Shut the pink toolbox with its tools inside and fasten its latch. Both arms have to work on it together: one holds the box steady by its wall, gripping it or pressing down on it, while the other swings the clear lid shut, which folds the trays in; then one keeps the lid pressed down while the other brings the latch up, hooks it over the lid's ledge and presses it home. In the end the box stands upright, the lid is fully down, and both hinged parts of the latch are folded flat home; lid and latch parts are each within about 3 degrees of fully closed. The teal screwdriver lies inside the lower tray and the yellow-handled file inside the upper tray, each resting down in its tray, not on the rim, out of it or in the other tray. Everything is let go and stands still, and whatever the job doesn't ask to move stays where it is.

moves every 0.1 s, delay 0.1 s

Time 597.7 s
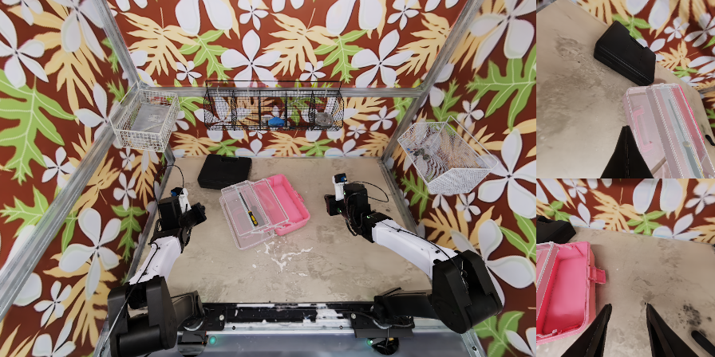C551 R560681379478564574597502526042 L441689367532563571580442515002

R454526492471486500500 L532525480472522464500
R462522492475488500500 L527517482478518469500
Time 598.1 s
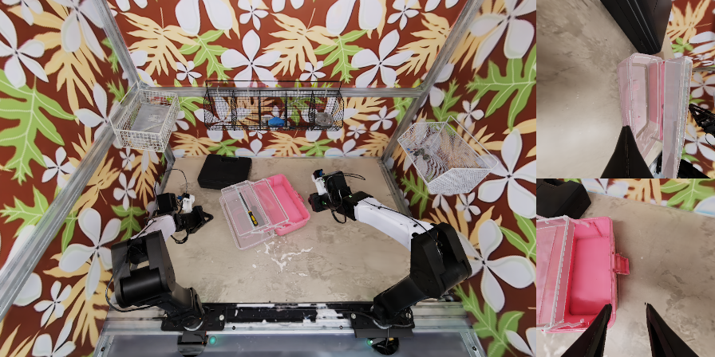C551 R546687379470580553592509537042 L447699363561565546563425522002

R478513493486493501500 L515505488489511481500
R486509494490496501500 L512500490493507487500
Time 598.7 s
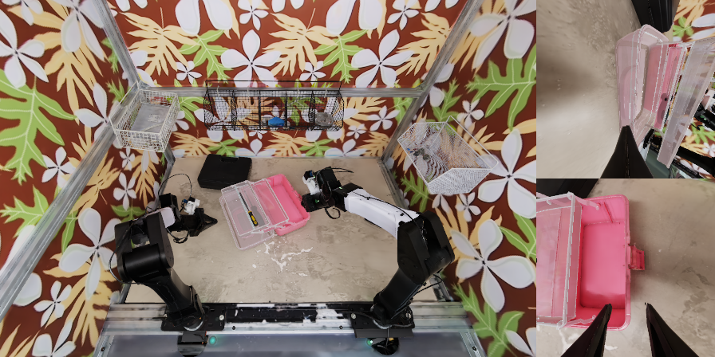C551 R542690378468585542590514541042 L450702361572560535555420524002

R496500499 L503495497499501495500
R497500500 L502496498499501496500
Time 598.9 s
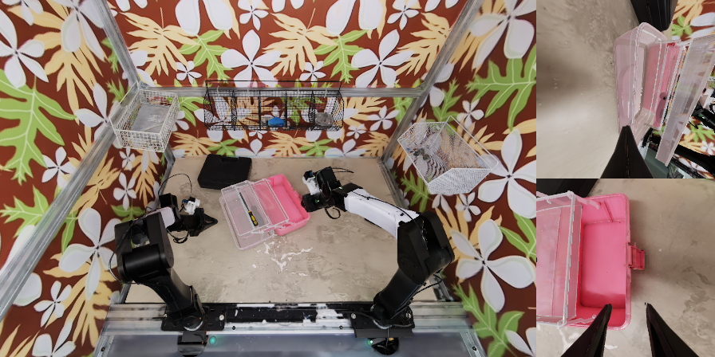C551 R541690377468585542590514541042 L450701361573558535554419523002

R498500500 L502498498
hold
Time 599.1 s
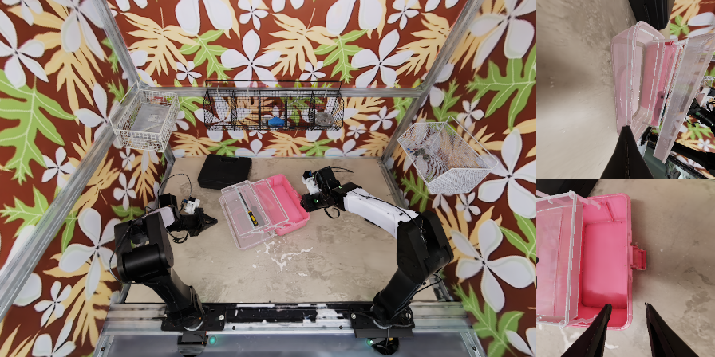C551 R541690378467585541590515541042 L450700361574557534552418523002

hold
hold
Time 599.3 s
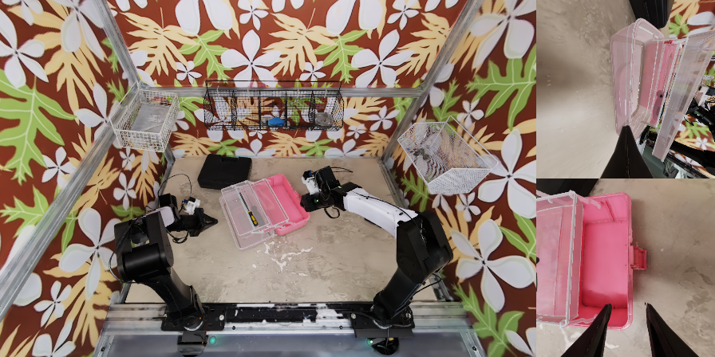C551 R541690377467585541590515541042 L451700361575557534552418524002

hold
hold
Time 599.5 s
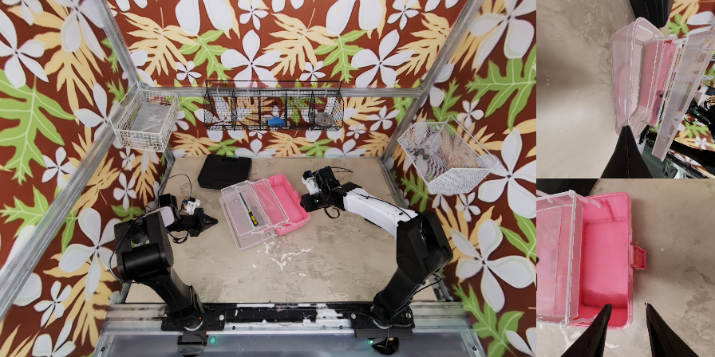C551 R541690377467585541590515541042 L451700361575557534552418524002

R496513506 L502506503
R491526511 L504512506
R490536513 L507519509
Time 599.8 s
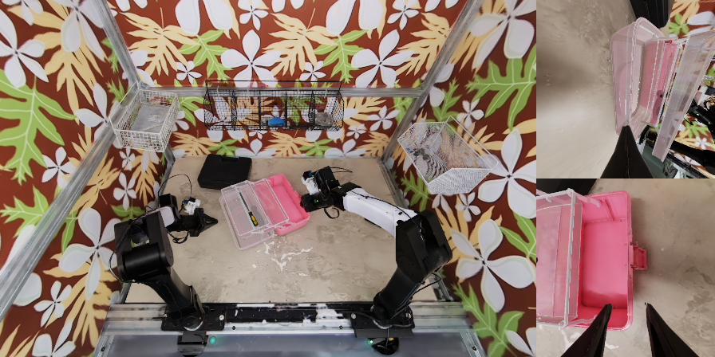C551 R540693378468586540590515541042 L450701361575557534552418524002

R490538512 L510523511
R493529509503501501483 L513522511
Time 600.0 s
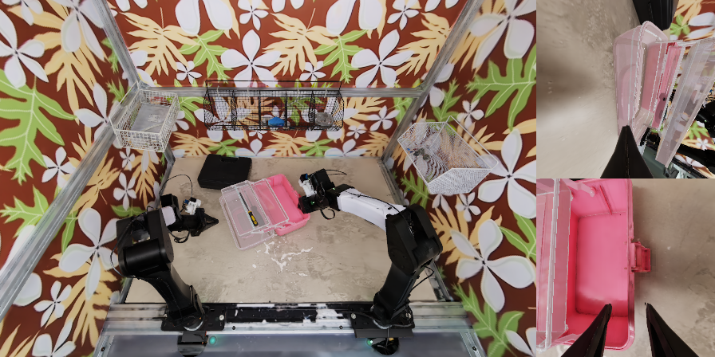C551 R538701380468587538590515541039 L452705363575556534552417523002

R496524506503501501483 L514520510
R498515504503501501472 L513514509
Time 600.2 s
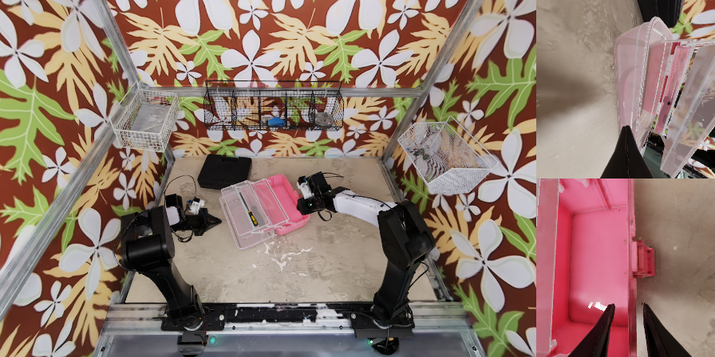C551 R538704381468586539590515541026 L454707364576556533551417523002

R500508503503501501481 L513509509
R499505500502500500492 L512506507
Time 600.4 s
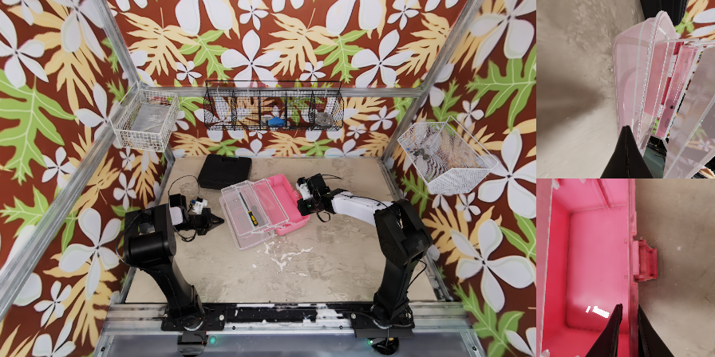C551 R537705381468586540590515540010 L457708366576555533551417522002

R496506498 L511506505499498502500
R496506498 L506500502498497505500
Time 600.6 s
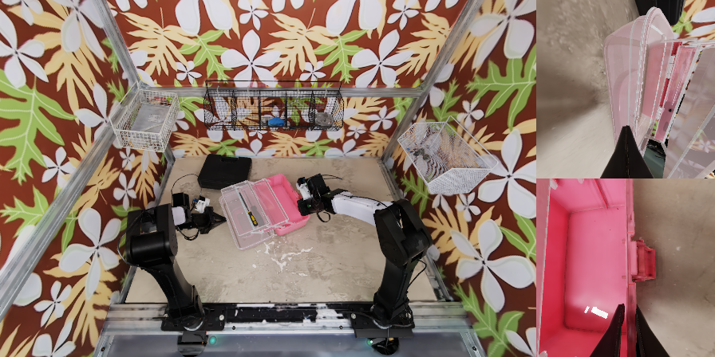C551 R538705381468586540590515540010 L458708367576556533551417523002

R496506499 L503492500498496506500
R496506498 L503478499498496509500
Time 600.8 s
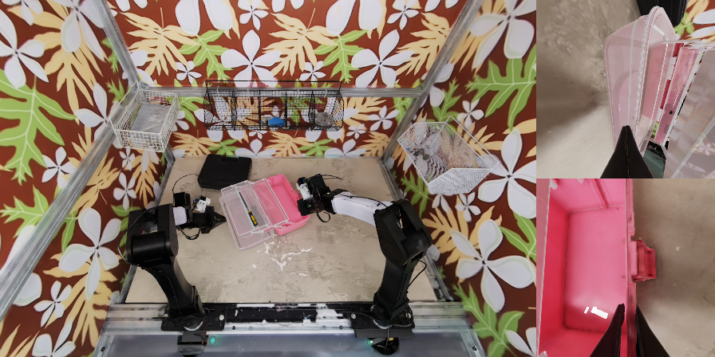C551 R538705381468586540590515540010 L458708367575557533552418525002

R496506498 L503465499499496511500
R496506498 L505454501500495512500
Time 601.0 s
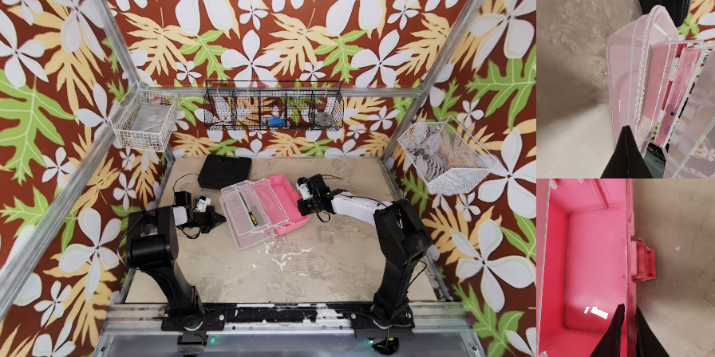C551 R538705381468586540590515540010 L458706367571562533556422527002

R497506499 L508447504501495512500
R497506498 L509459504501496509500
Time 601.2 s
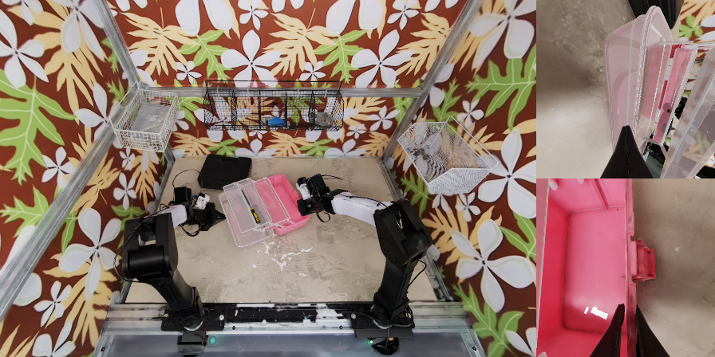C551 R537705382468585541591514540010 L458699367565567535561426528002

R497505497 L513460505500496509500
R498505495 L516461505499495509500
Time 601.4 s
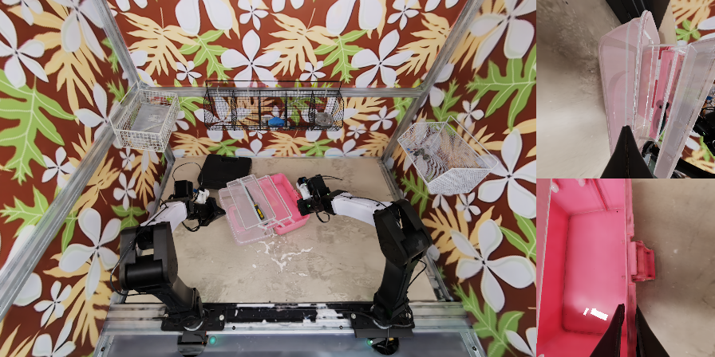C551 R537705382468585543591514540010 L459693368561570536564429529002

R498505494 L516464504500496508500
R498505494 L522459506502497507500
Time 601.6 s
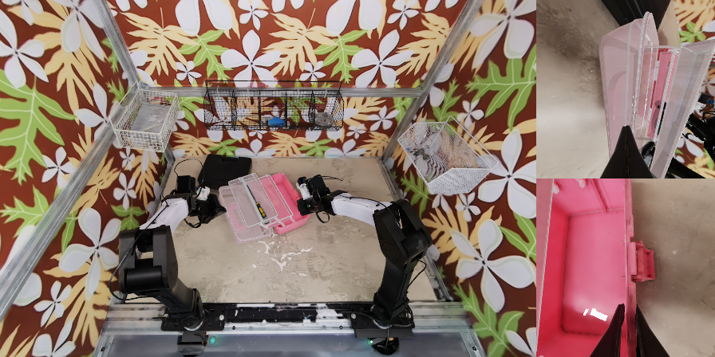C551 R538705383469584544591514539010 L460689369556575536568434532002

R498505493497498500500 L526459508501497507500
R498505493497498500500 L524465508500498506500
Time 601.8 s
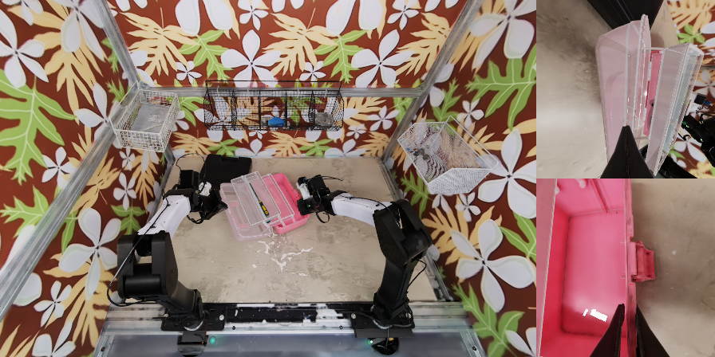C551 R538705383469584544591513539010 L463683370552577536571437533002

R498505493497498500500 L529466509500499505500
R498505493497498501500 L532469509499499505500
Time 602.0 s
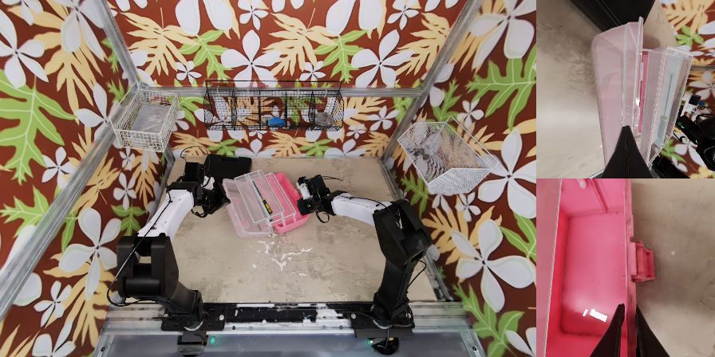C551 R538705383469584544591513539010 L467677372550578537573439531002

R499505493497498501500 L527477508498498505500
R499505493497498500500 L527483510496497506500
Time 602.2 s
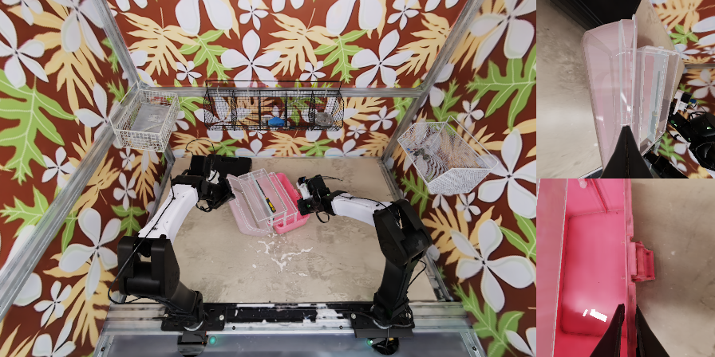C551 R538705383469584544591513539010 L473671374550579536574440529002

R499505493497498500500 L524489510495495507500
R500505493496498500500 L520492509495495507500
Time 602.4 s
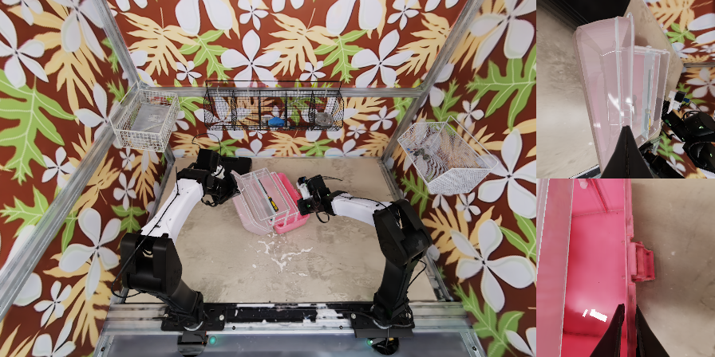C551 R538705383469584545591513539010 L475669375546582535576444532002

R500505493496498500500 L525491509497497505500
R500505493497498500500 L528491508498499502500
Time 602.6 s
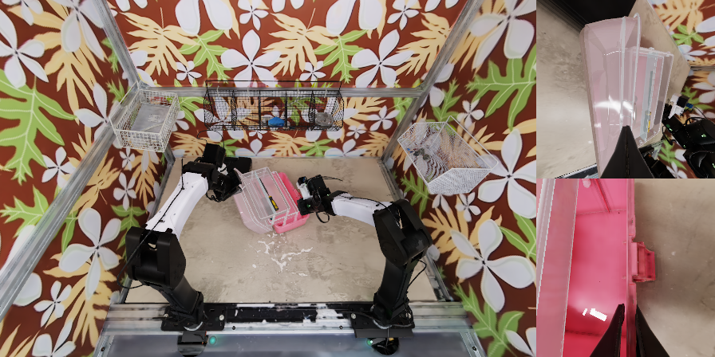C551 R538705383468584544591514539010 L476668377541585533578449535002

R501505493497498500500 L531491509499500501500
R501505493497498500500 L530492508
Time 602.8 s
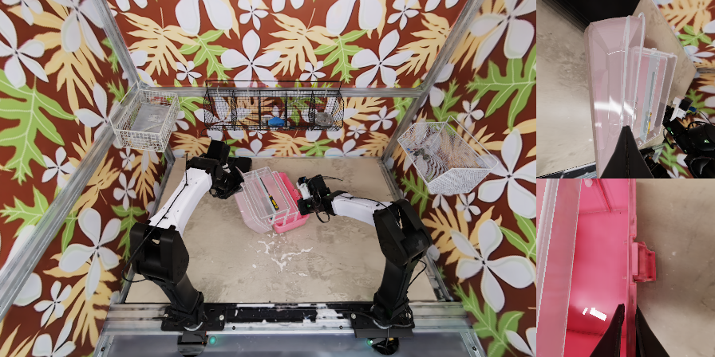C551 R538705383468584544591514539010 L477668377535588531580455539002

R501505493497498499500 L533491509503502496500
R501505493497498499500 L535491509504502495500
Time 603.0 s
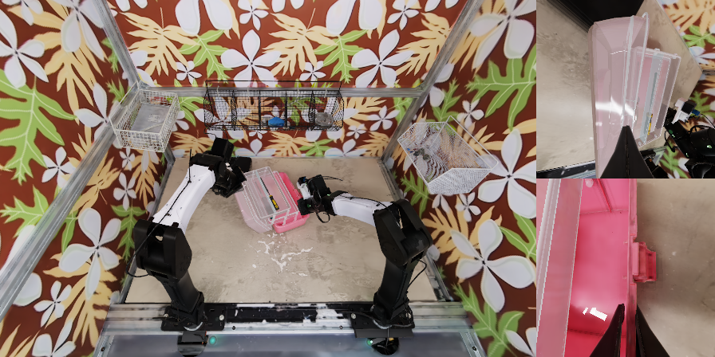C551 R538705383468584544591514539010 L477667377533590530581457541002

R501505493497498499500 L537490511504503494500
R501505493497498499500 L540490512505504493500
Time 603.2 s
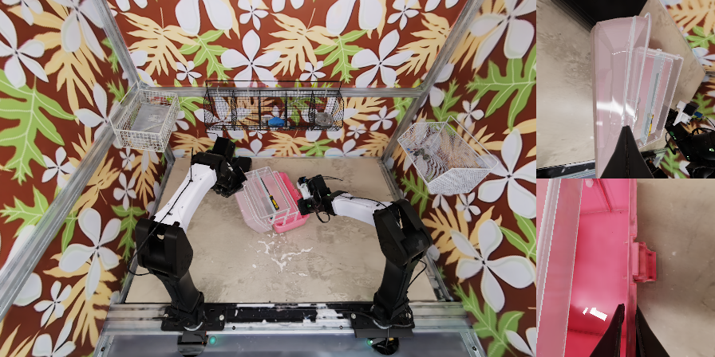C551 R538705383468584544591514539010 L477667377530591529581459542002

R501505493497498499500 L540490512506505491500
R500505493497498499500 L542490512507505490500
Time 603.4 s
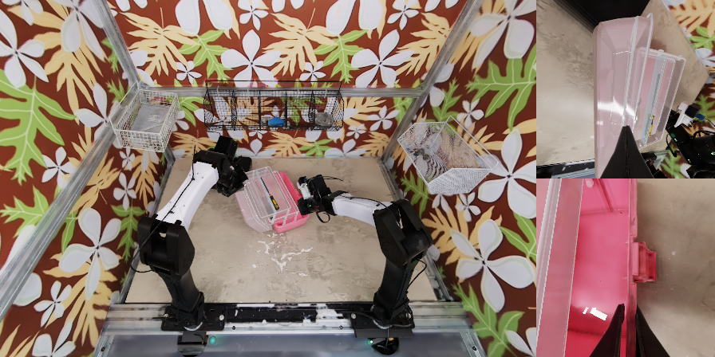C551 R538705383467584544591515539010 L478667378529591529582461543002

R500505493497498498500 L544490512507505489500
R500505493497498498500 L544489513507506489500
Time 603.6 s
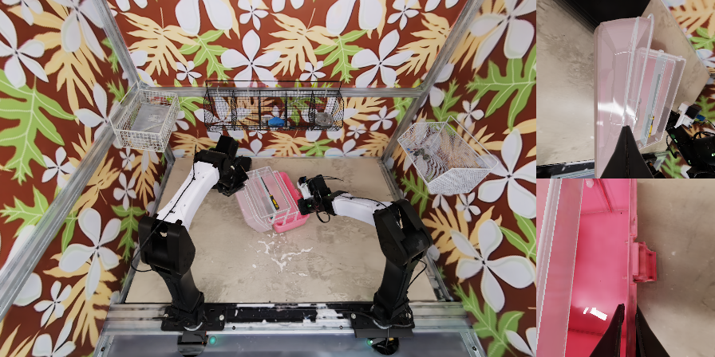C551 R538705383467584544591515539010 L478667378528592529582461543002

R500505493497498498500 L544490512507506489500
R500505493497497498500 L544490511507507488500
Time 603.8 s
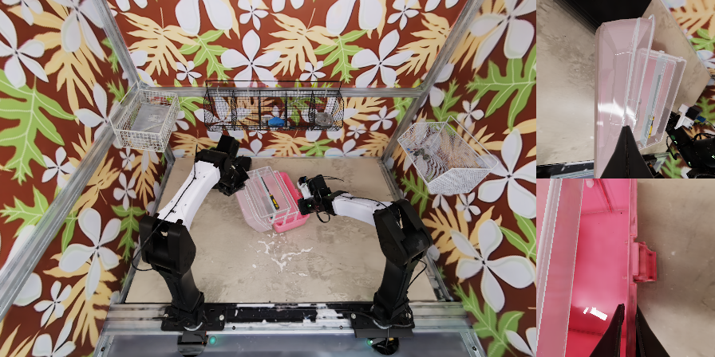C551 R538705383467584544591515538010 L478667378527592529582462543002

R500505493497497498500 L543490510507507488500
R500505493497497498500 L543490510507507487500
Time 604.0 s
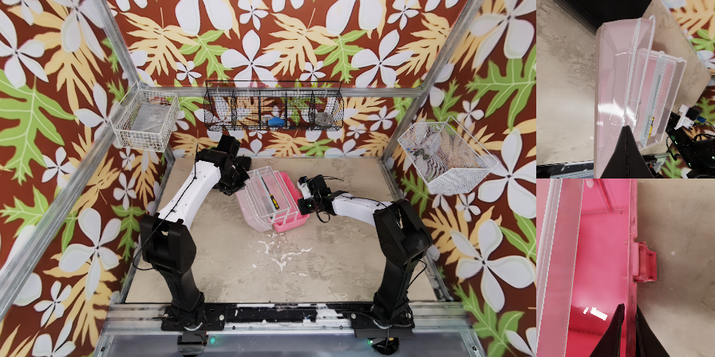C551 R538705383467584544591515538010 L478667379527592529582462544002

R500505493497497498500 L543490510507507488500
R500505493497497498500 L543490510507507488500
R500505493497497498500 L543490510507507488500
R500505493497497498500 L543490510507507487500
R500503496498498499517 L529494508507508485500
R500501499500500500517 L515497505508509483500
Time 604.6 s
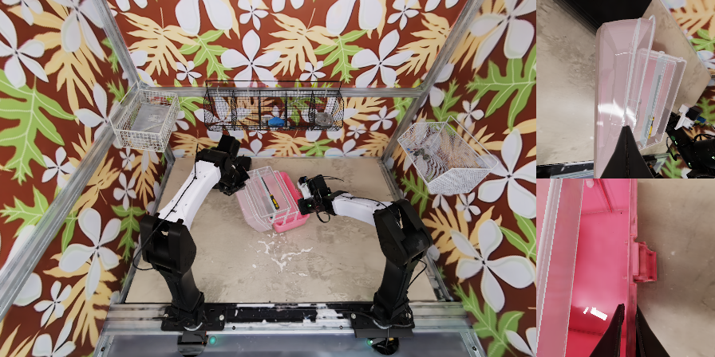C551 R538705383468584544591515538015 L479667379529591530581460543002

R500500500500500500511 L510500503508509485500
R501489500502497501500 L506503501504507491500
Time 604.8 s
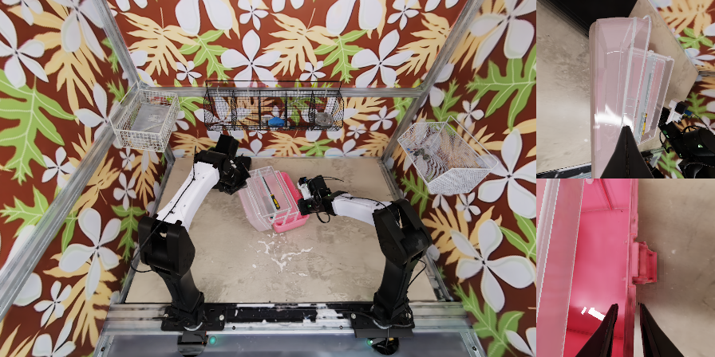C551 R538706383468584544591515538026 L480666380539586532579451538002

R502480499504494502500 L509502502503505496500
R506470498507490503500 L512501503502503499500
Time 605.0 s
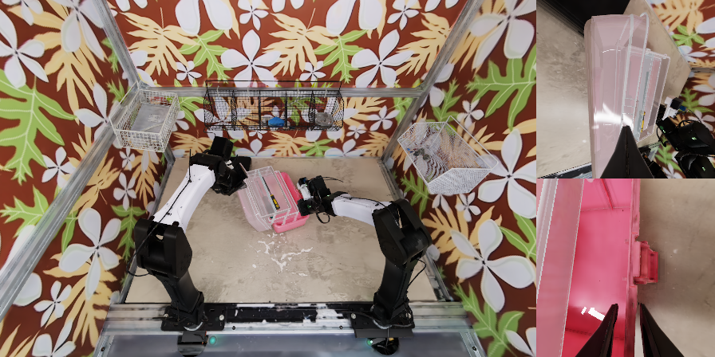C551 R538707383467584543591515539026 L480666380542585532578448536002

R510460497509487504500 L514500505
R524460501512486505510 L520498507501502502500
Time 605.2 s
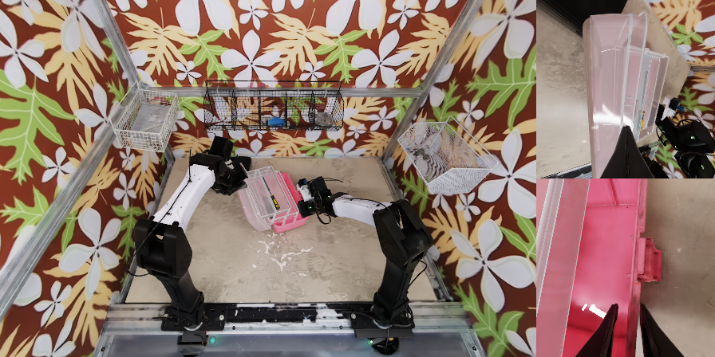C551 R537705380463583541588516545026 L481665380542585532578448535002

R538466506514485505510 L525497510500501503500
R537478508511490502506 L519499508499500503500
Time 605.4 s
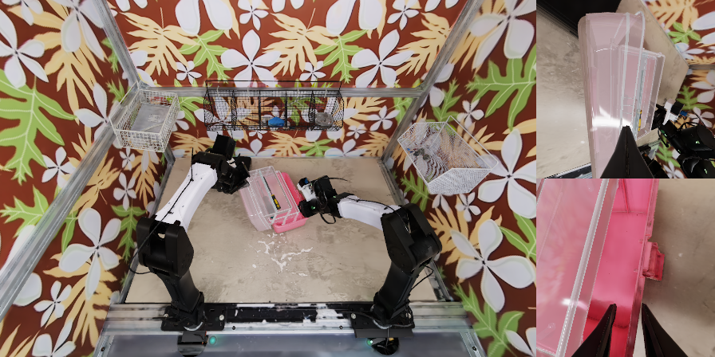C551 R541701380457579542583518552036 L485664381543584532579447532002

R536485508511489502500 L519502508499498503500
R537487507512488501500 L518501510499496504500
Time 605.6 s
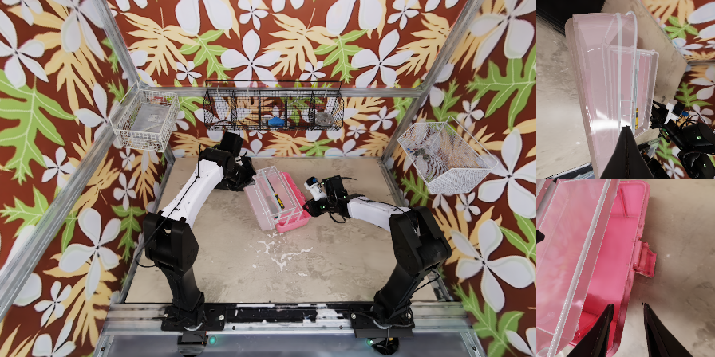C551 R545701381452577542580518557036 L489663382544585530580448531002

R533490507512488501514 L525501515500495504500
R528492508512489500514 L531501517501496503500
